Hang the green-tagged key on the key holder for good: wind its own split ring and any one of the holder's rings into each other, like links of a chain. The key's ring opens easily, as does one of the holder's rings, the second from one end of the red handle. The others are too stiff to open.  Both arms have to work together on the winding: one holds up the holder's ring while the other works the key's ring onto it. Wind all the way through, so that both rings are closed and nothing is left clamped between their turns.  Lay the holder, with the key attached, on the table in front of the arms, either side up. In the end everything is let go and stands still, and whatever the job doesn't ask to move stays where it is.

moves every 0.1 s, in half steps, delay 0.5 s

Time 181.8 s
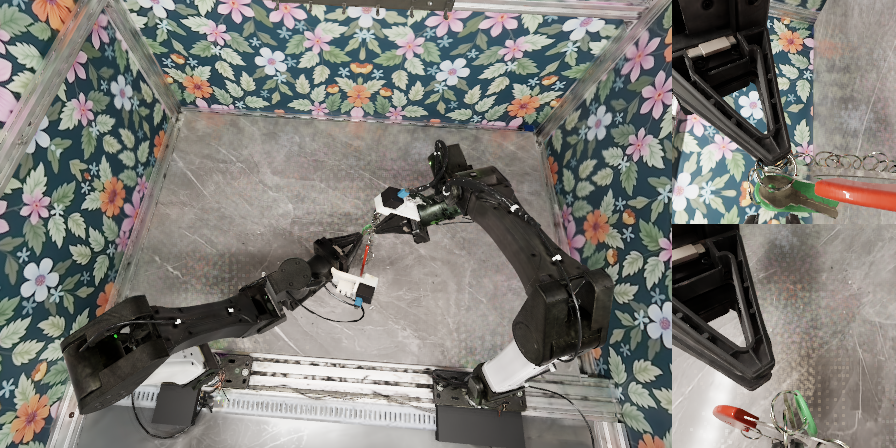C566 R524673321418556487489507599001 L515671317568513572501598482012

L499456510510490488500
L506464505508494488500
L507468504506496490500
L509474502505498491500
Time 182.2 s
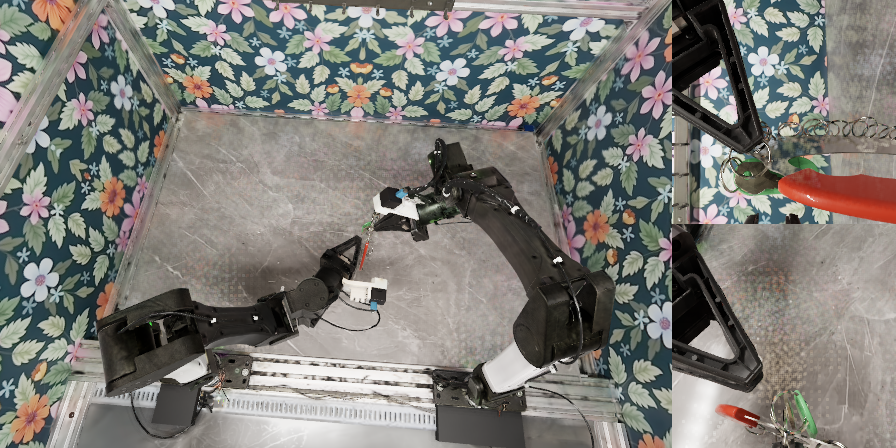C566 R524673323419558490490502599001 L514674318552509585495600493012

L504488501
L504498498
L503504497
L503506497
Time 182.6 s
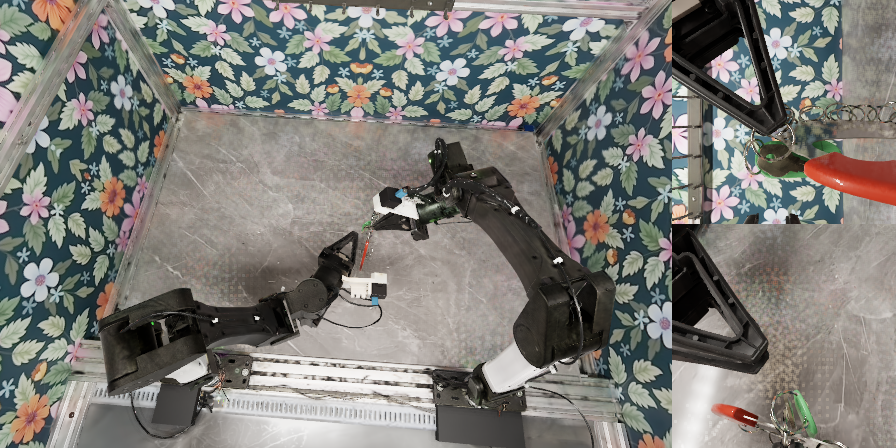C566 R524673323419558491490502599001 L513670319548504588499600496012

L503504497
L501504498
hold
hold
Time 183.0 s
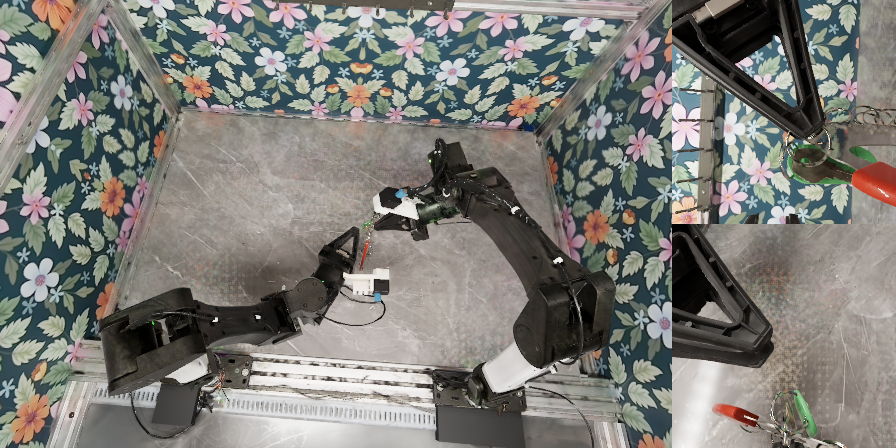C566 R524673323419558491490502599001 L513668319547502588501600498012

L506502500487492502500
L508502499476484503500
L510500501465476504500
L502502501459470505500
L492510504455466507500
L486524501454464511500
L482530500453462512500
L480536499453462515500
L480544499452462517500
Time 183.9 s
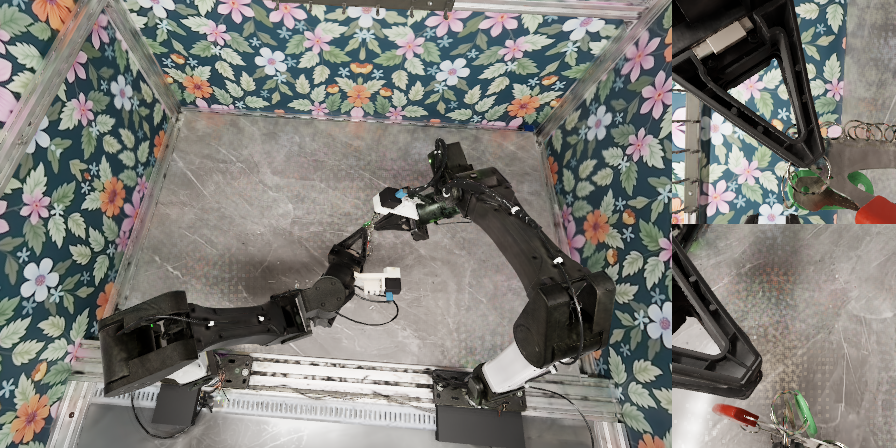C566 R524673323419558491490502599001 L518666319541511590502599486012

L476550498451464521500
L467550498465472520500
L462546502477482517500
L461546503484488515500
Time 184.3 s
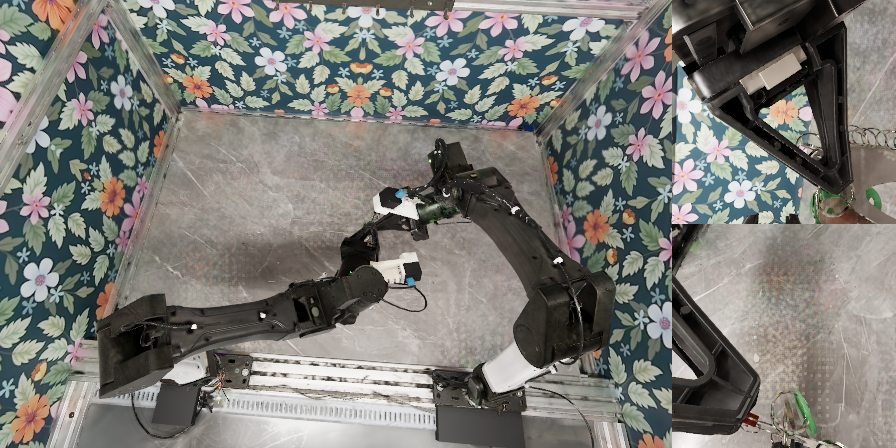C566 R524673323419558491490502599001 L522662320529529591508594467012

L474536506490494512500
L481530510492494509500
L484524513495496506500
L484518510495496506500
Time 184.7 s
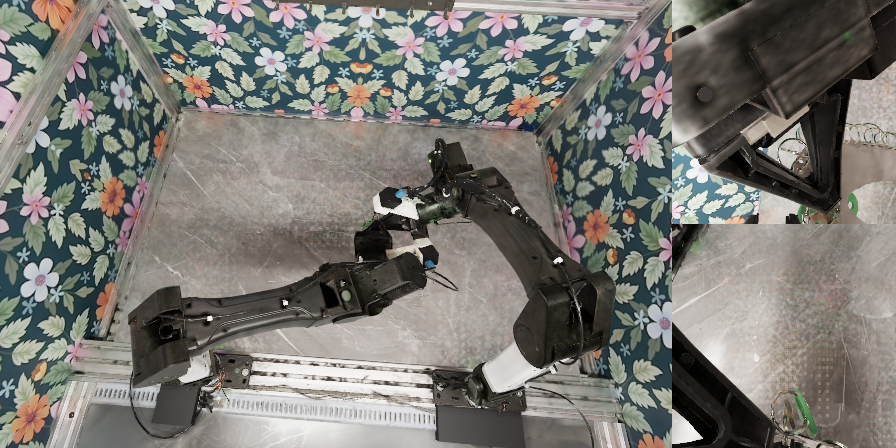C566 R524673323419558491490502599001 L523664321516545588510588453012

L485516508496496505500
L486516507498496506495
L485514505498496506495
L485514505498496506495
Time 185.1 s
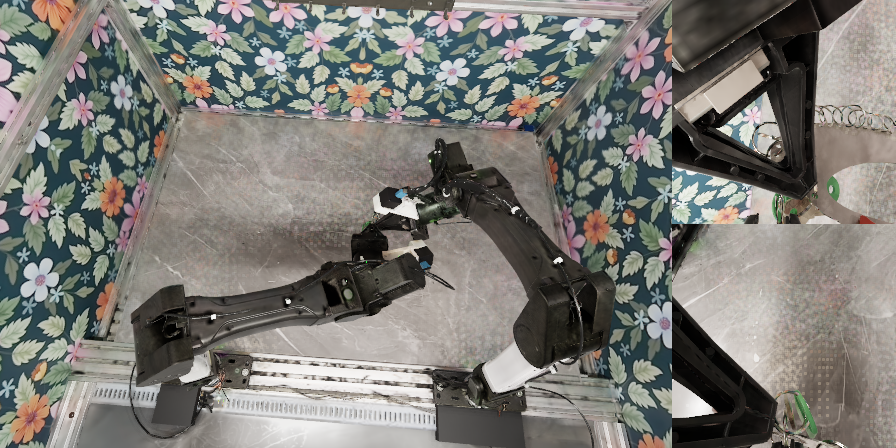C566 R524673323419558491490502599001 L522667321514548587508587451012

L485514505498496506495
L486514504498496506500
L489514504496498505500
L492512501
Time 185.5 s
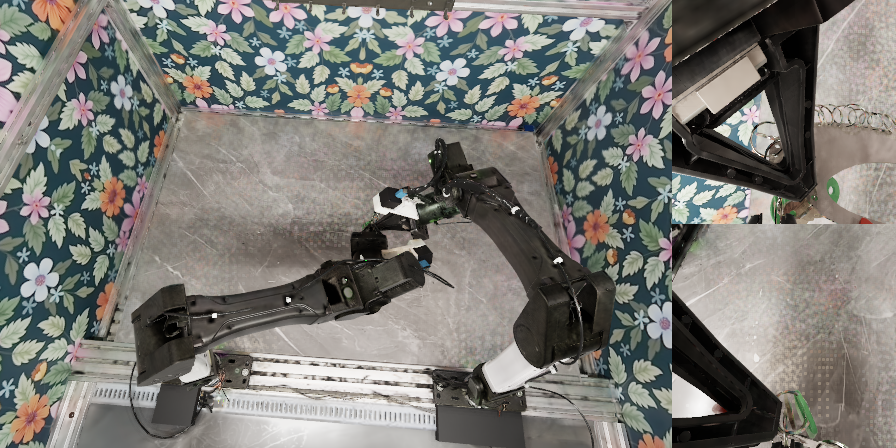C566 R524673323419558491490502599001 L521668321513548587508587450006

L494508500
L497506497499500502508
L498504499
L498504499
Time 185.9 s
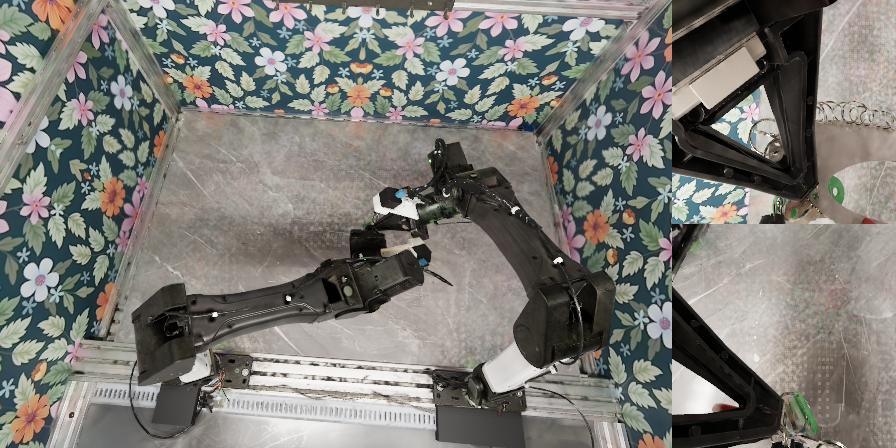C566 R524673323419558491490502599001 L520668322512549586507586450000

hold
hold
hold
hold
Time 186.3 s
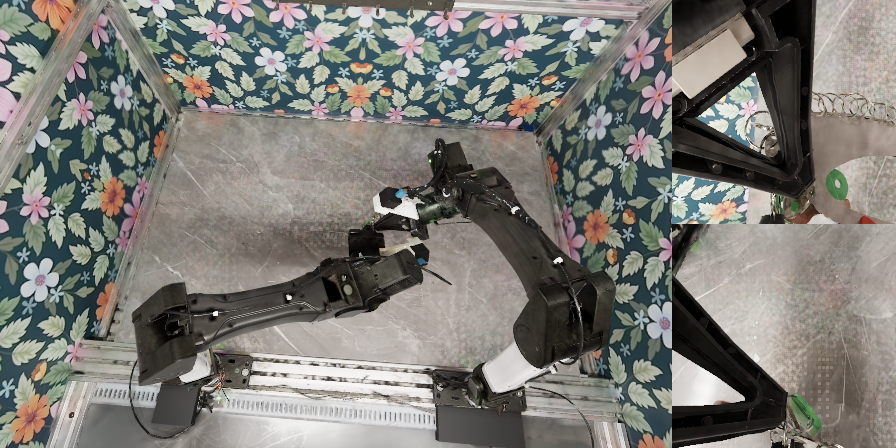C566 R524673323419558491490502599001 L520669322511550586507586450000

hold
hold
hold
hold
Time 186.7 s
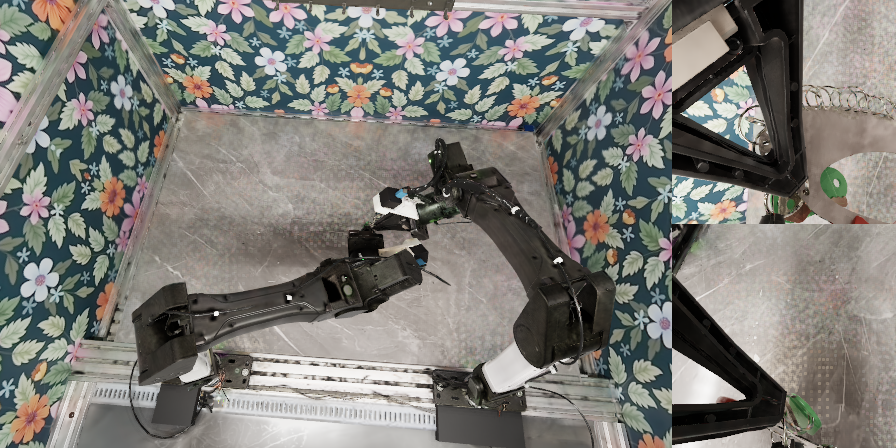C566 R524673323419558491490502599001 L519670322511550586506586449000

L501498498500500500517
L501498498500500500517
L501498498500500500510
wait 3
L501494496
L501492493
L501488490
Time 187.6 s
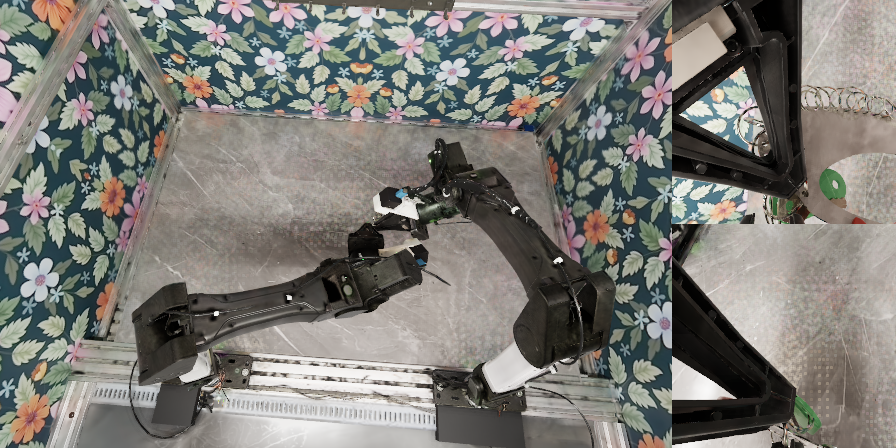C566 R524673323419558491490502599001 L519670322511550586506586449016

L501484490
L502482491
L504480493
L505478497504500495500
L504476498504500495500
L506476500504500495500
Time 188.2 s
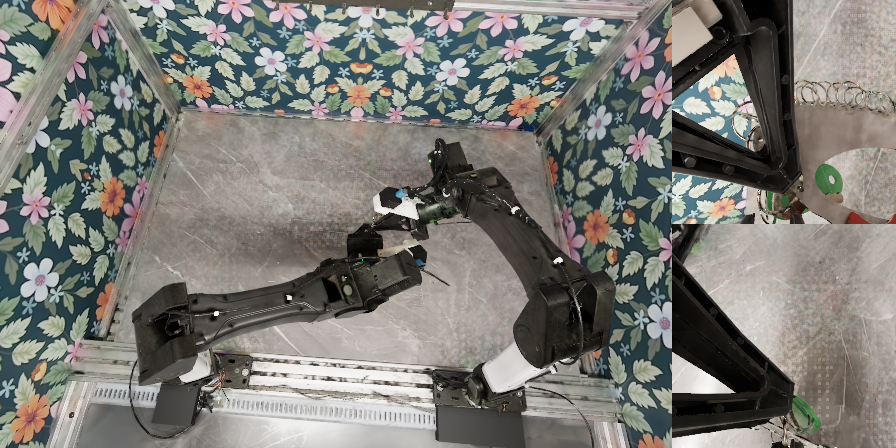C566 R524673323419558491490502599001 L518670322509551585506585448016

L506476500504500495500
L504478498504500495500
L501484498
L497490500
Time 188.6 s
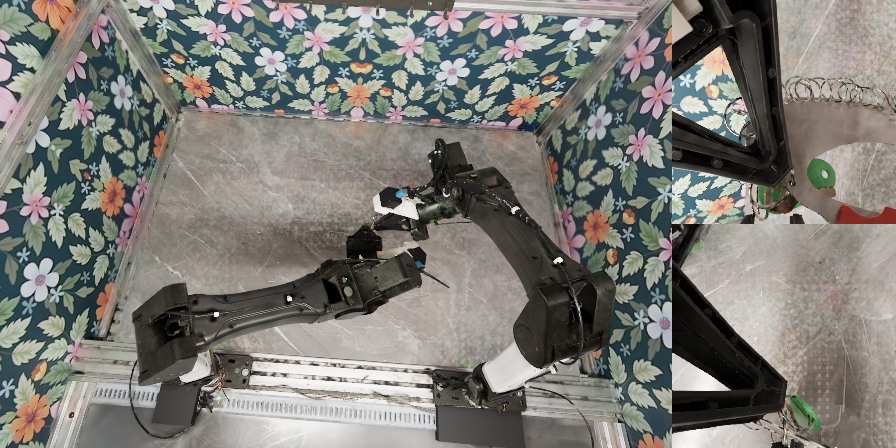C566 R524673323419558491490502599001 L518671321509552585505585448016

L496490502
L497490500
L497492500
L499492502
L500496500
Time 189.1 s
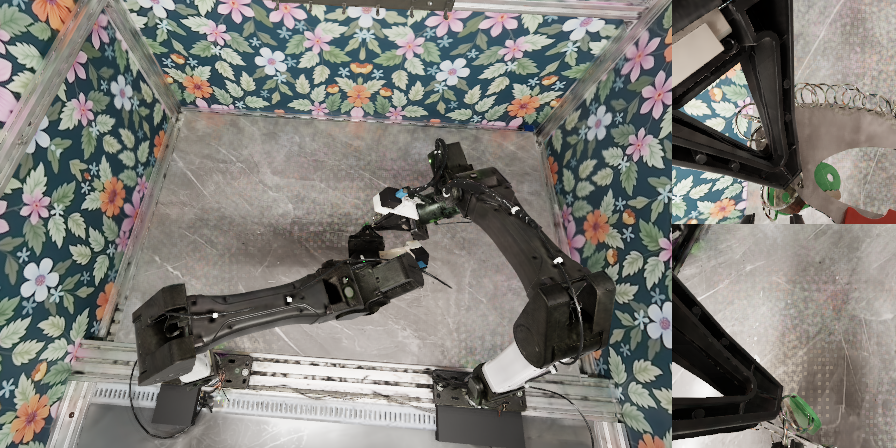C566 R524673323419558491490502599001 L519669321510551586506586448016

hold
hold
hold
L496502499510512498500
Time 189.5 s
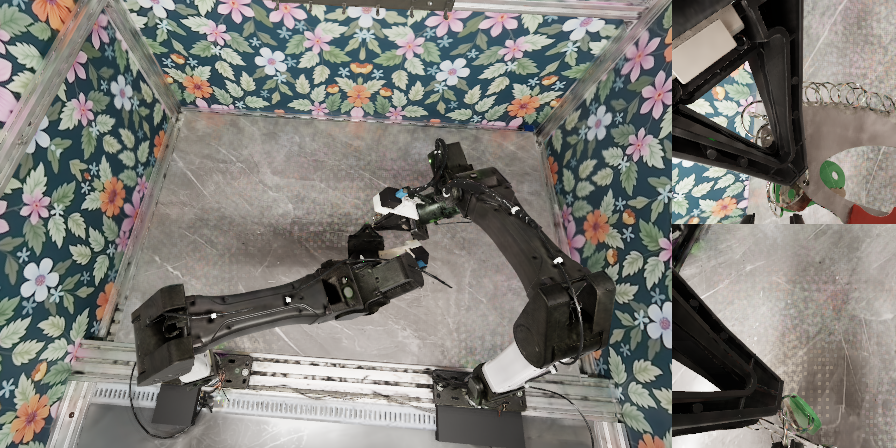C566 R524673323419558491490502599001 L519668321510550586506586449016

L490502497517526496500
L483504496524536497500
L494498498526542494500
L513492503521534491500
L518490507522534490500
L517492504523536491500
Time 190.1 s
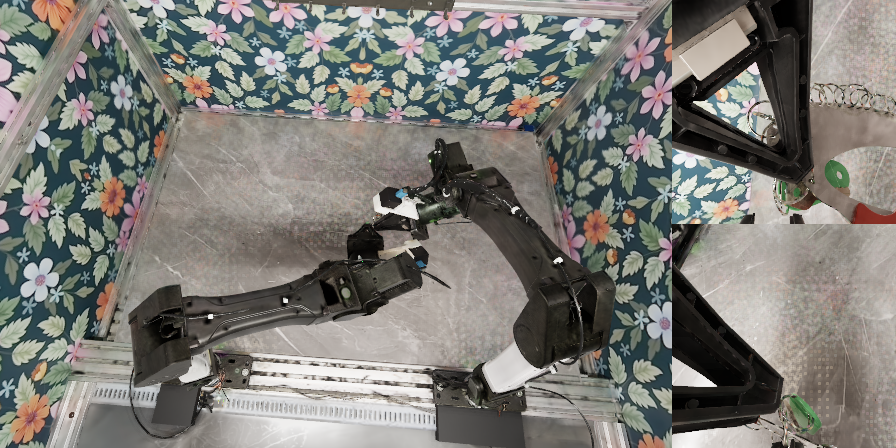C566 R524673323419558491490502599001 L517669320513547587505587452016

L507498501519532493500
L506496500522536493500
L508488499525540489500
L507492498521534491500
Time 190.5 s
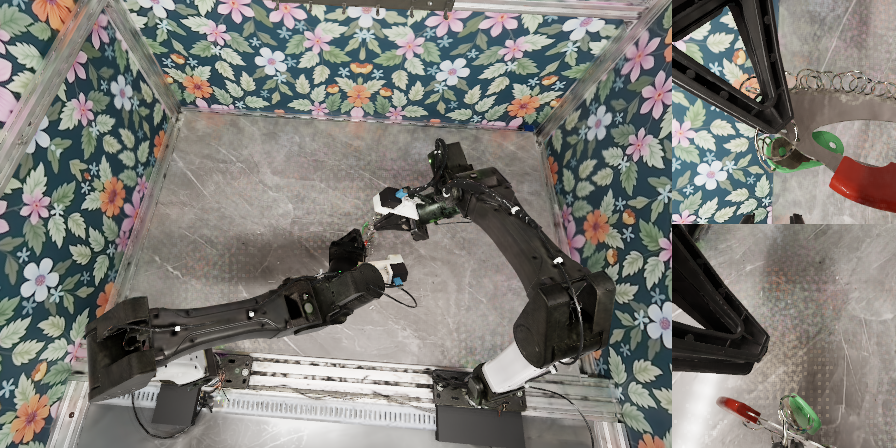C566 R524673323419558491490502599001 L514668319528538588499592461016

L514490496515526495500
L521486494509520492500
L514492496507514495500
L508502496503510497500
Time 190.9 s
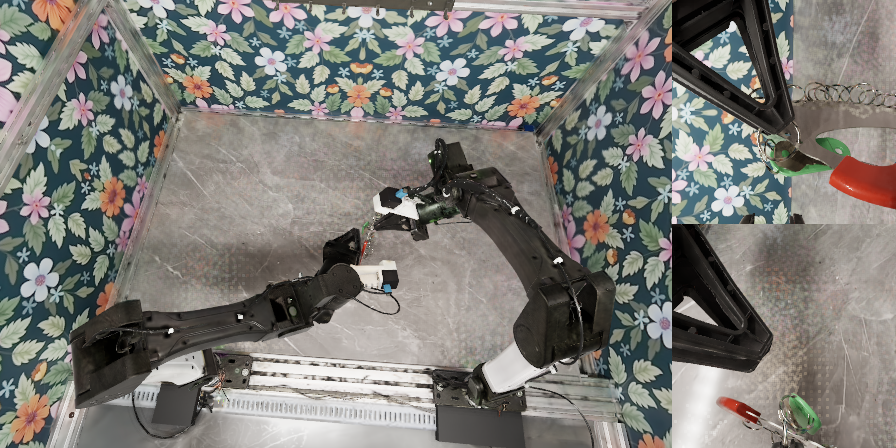C566 R524673323419558491490502599001 L512670319541530586495595469016

L504508498501508498500
L501508498
L501506498
hold
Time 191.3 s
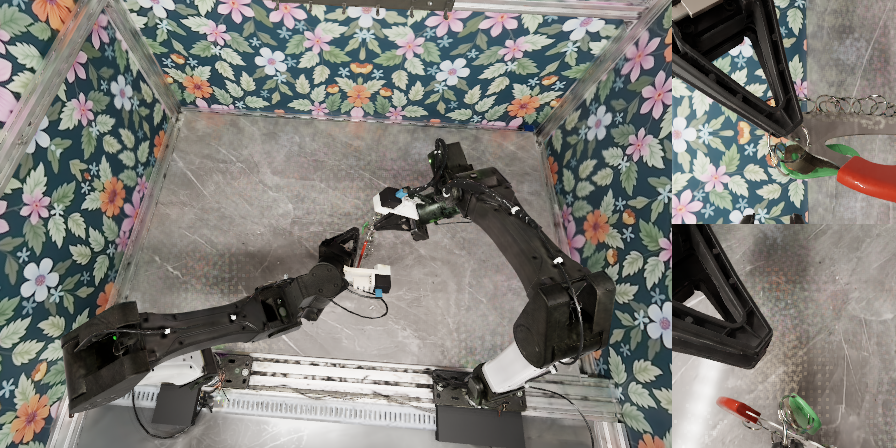C566 R524673323419558491490502599001 L514668319548524584495597475016

hold
hold
L499504502
L499504502
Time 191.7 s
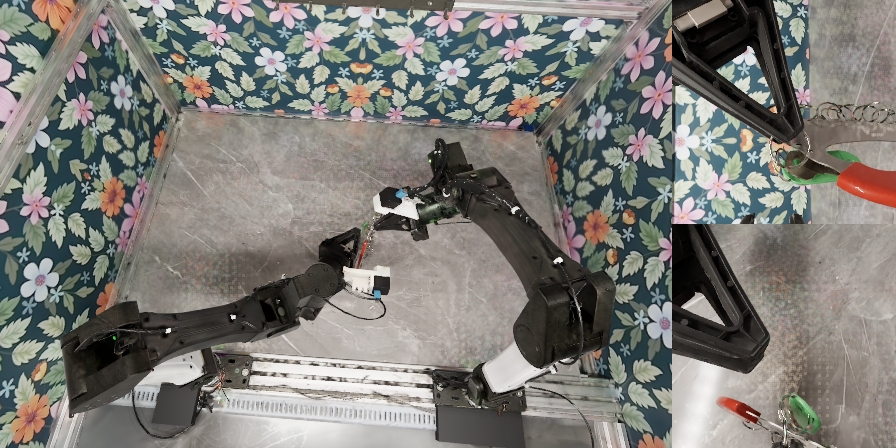C566 R524673323419558491490502599001 L514668319551523583495597476016

R500500500504500501500 L497504500
R500500500510500501500 L497504497
R501500498516500500500 L495506496
R499496502521500502500 L497504495
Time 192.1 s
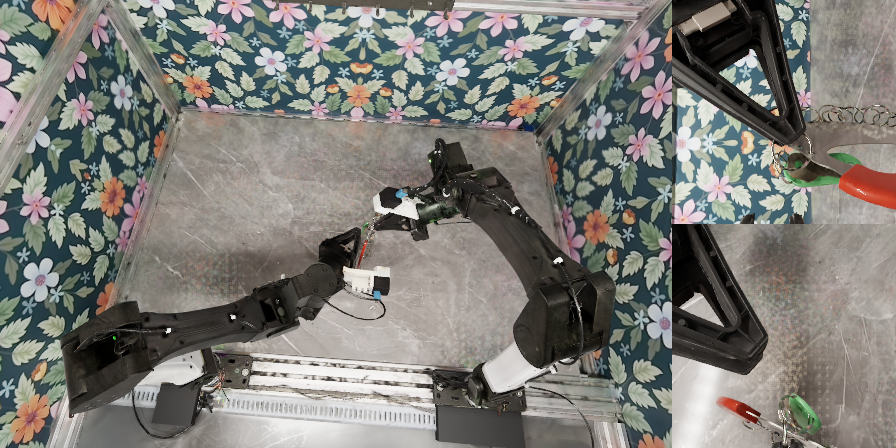C566 R524673323419558491490502599001 L514668319552523583496597476016

R497496503529498503500 L498502493
R498496506533498504500 L498498493
R498498509539500504500 L496496492
R497496513543500505500 L496494492
R496494515546500505500 L498494490
R494492519547500506500 L498496490
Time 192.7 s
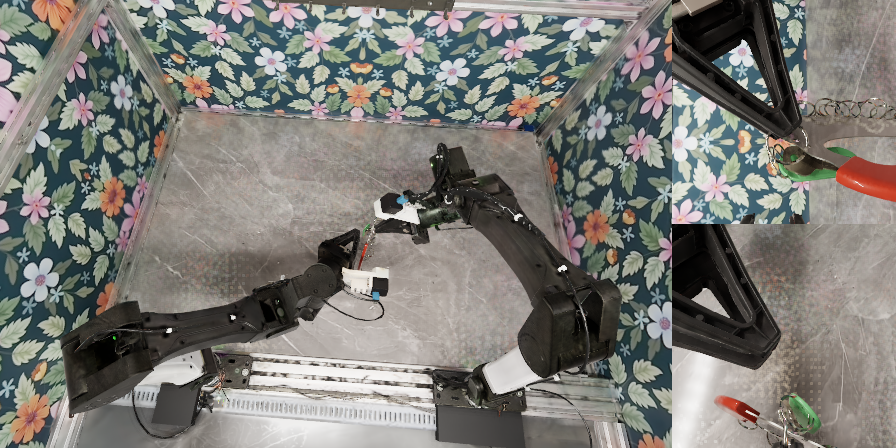C566 R524673321419558495490495599001 L513670319551524582494597475016

R496492520547498506500 L496498492
R496490520547498506500 L496496492
R495490522547500506500 L498494490
R496488520549500505500 L498494490
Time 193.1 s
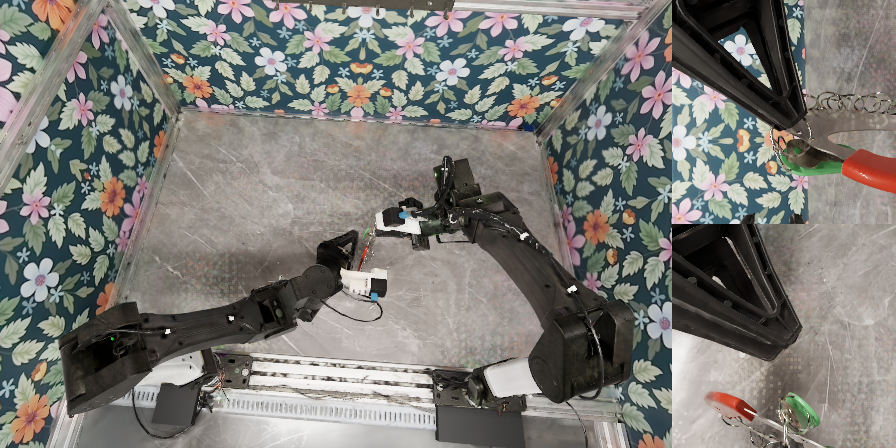C566 R524674320418557503490479597001 L513670318551524582494597475016

R495486522546500505500 L499494492
R496484523546500505500 L500494494
R495484525540500505500 L500492494
R495486522536500504500 L500492494
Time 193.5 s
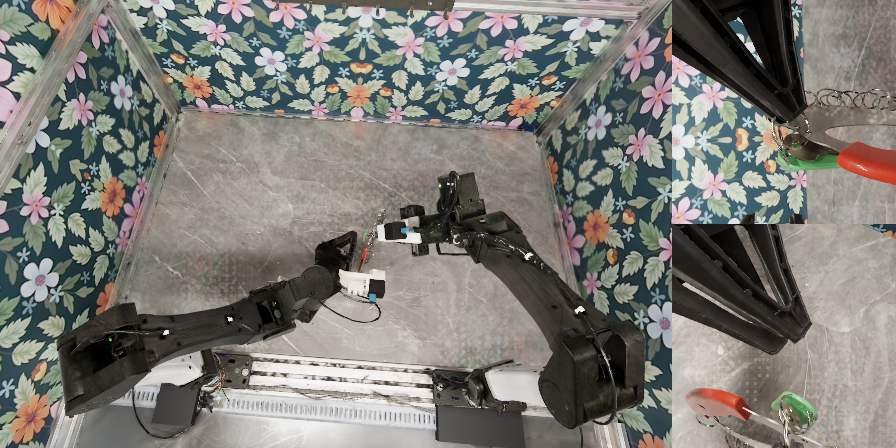C566 R524675319417554513490463592001 L512670318551524582494597475016

R495484522531500503500 L500494494
R496484520527500502500 L500496497
R497484519523500501500 L498498499
R497486519517500501500
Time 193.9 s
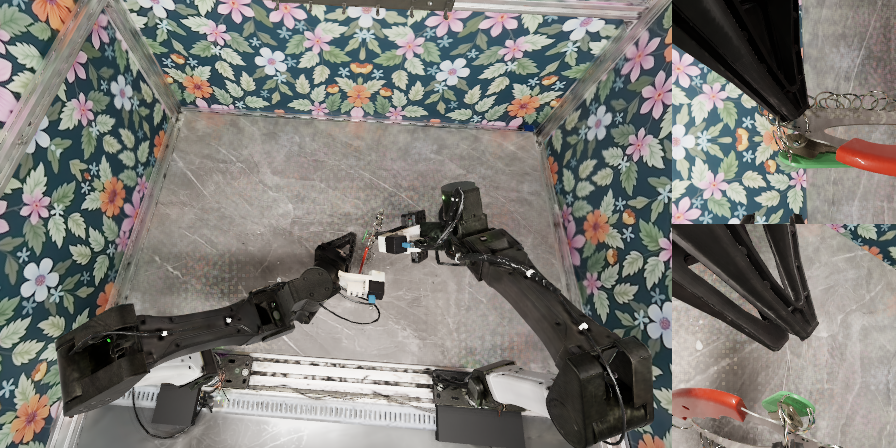C566 R524675319416550521491449586001 L512671317551524582494597475016

R497490516516500500500
R498490514513500500500
R498494512510500501500
R499496507507500501500
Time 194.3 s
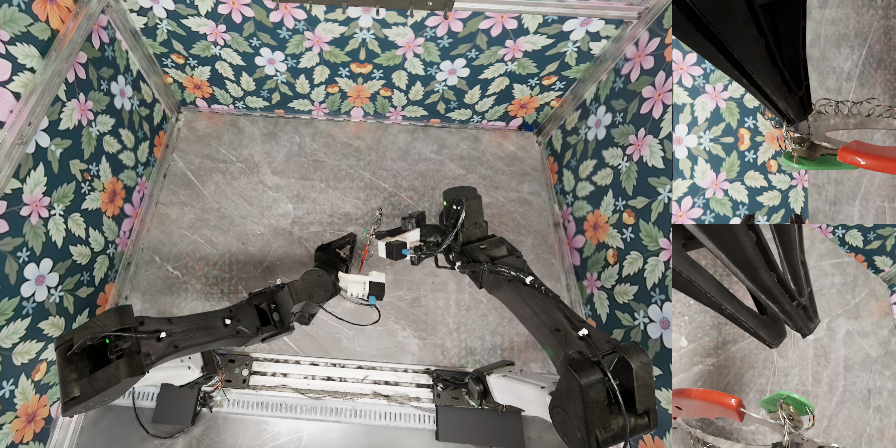C566 R524675320415547524491442581001 L512670317551523583495597476016

R500498506
hold
hold
hold
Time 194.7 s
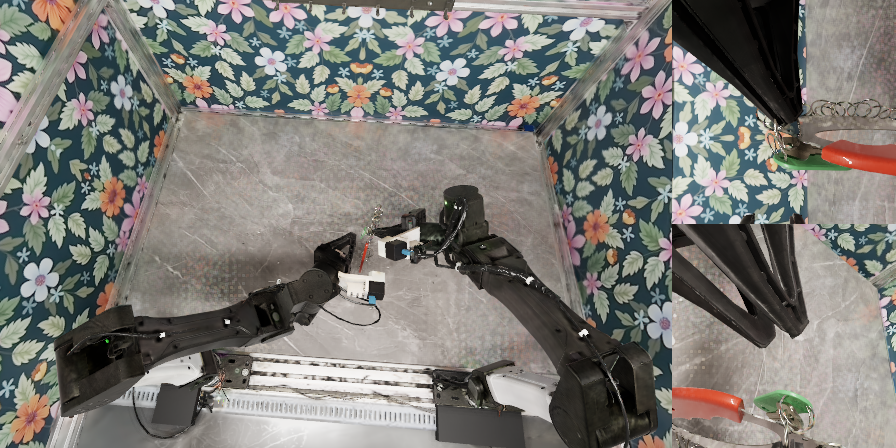C566 R524674321415546526491438578001 L511670317551523583495597476016

hold
hold
hold
hold
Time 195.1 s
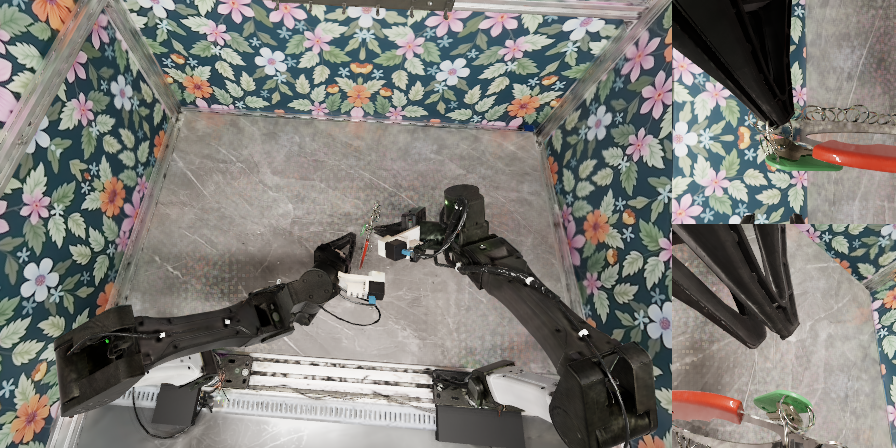C566 R524673322415545527491436577001 L511670317551523583495597476016

hold
hold
hold
hold
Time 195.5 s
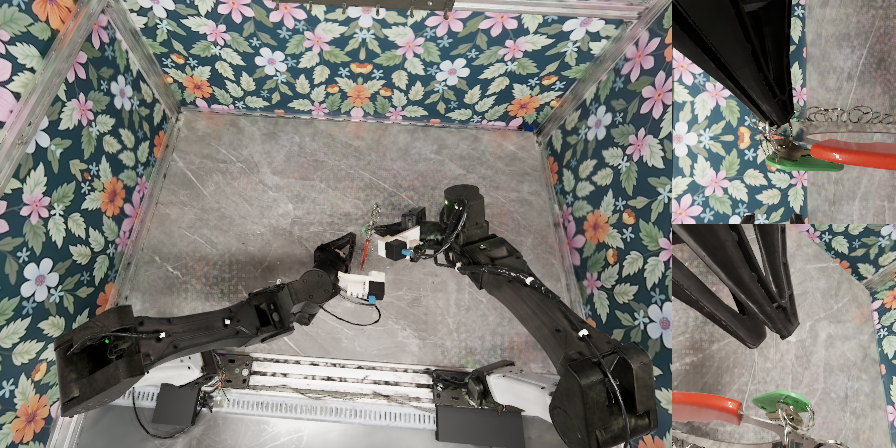C566 R524673322415545527491436577001 L511670317551523583495597476016

hold
hold
hold
L498504506492512494520
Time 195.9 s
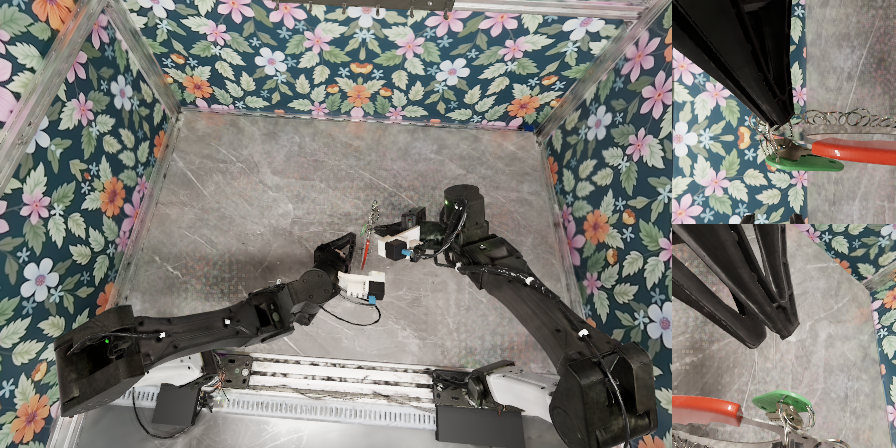C566 R524673322415545527491436577001 L511670317551523583495597476016

L494508510483524486520
L493512515476534479511
L497512513474540475500
L507516504471546475500
L514516496470552474500
L516510493469552471500
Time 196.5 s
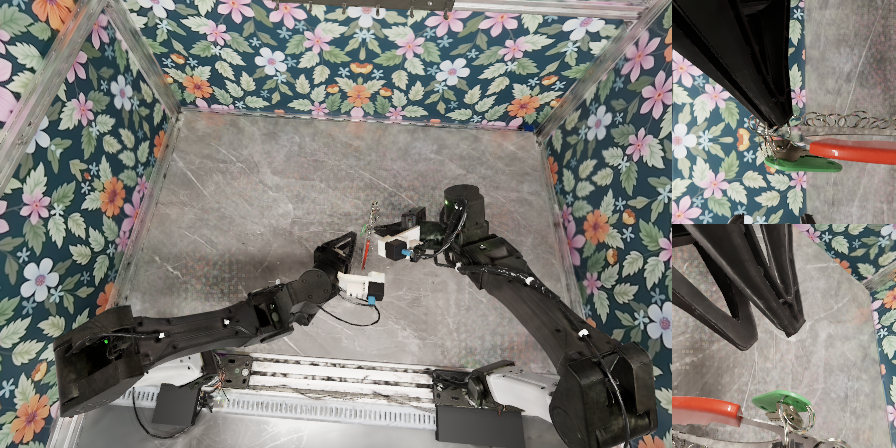C566 R524673322415545527491436577001 L511670317555524580497596473035

L516508490469554471500
L519512487467554474500
L520516486464552477500
L520510486458546478500
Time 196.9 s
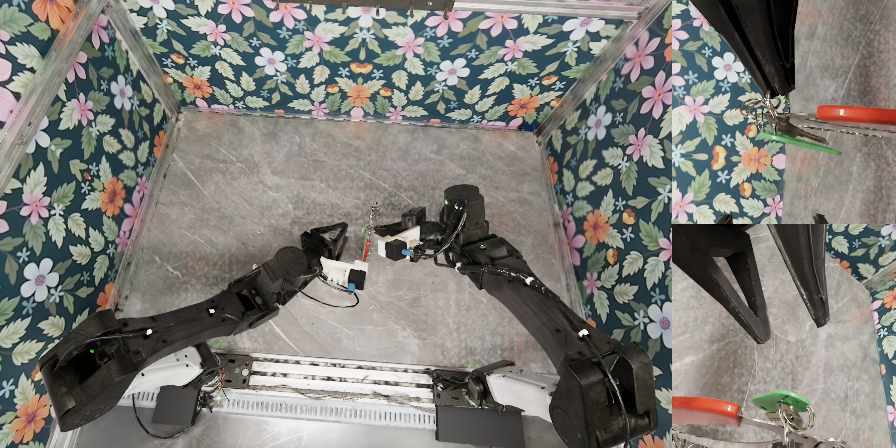C566 R524673322415545527491437577001 L507672322568527568503592461035

L520498488456542478500
L519488493454538480500
L515492495452536483500
L512504495446536486500
